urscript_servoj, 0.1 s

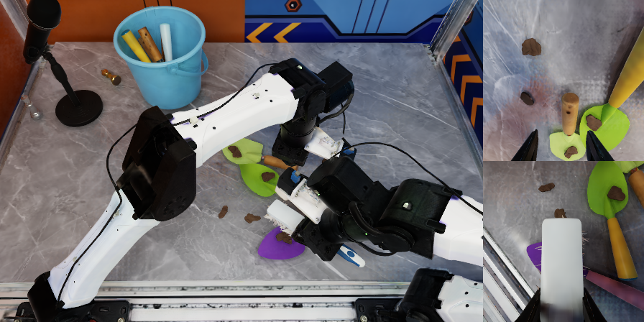R joints 53 56 34 -39 -1 4, 142 -112 97, 28 39 -88, 76 -65 -4, 32. L joints -54 143 137 -73 -5 60, 322 -111 81, 19 -7 -98, -89 40 -21, 46. Camera -116 4 720, 55 -1 -84, -1 -100 0
servoj([0.9277, 0.9824, 0.5869, -0.6819, -0.0159, 0.0717]) # right
rq_move(167) # right
servoj([-0.9452, 2.5005, 2.3864, -1.2752, -0.0939, 1.0494]) # left
rq_move(128) # left

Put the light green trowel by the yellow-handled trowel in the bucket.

rq_move(255) # right
servoj([-0.9424, 2.5033, 2.3698, -1.2885, -0.0868, 1.0258]) # left
rq_move(127) # left
